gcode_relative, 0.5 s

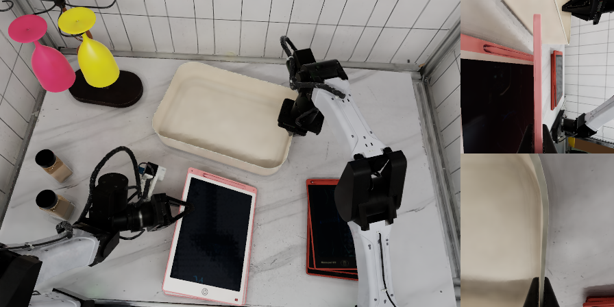R 467 -154 68, 1 8 -100, -27 -96 -8, 3. L 245 97 80, 30 -87 -39, -3 -41 91, 5. Camera 14 -3 877, 43 1 -90, 5 -100 1

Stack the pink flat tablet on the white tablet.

T1 G91 G1 X-1.4 Y0.7 Z2.6 A0.0 B-0.4 C-0.1 S40.2
T2 G91 G1 X-2.8 Y-0.7 Z-10.9 A7.3 B-0.2 C-0.2 S45.9
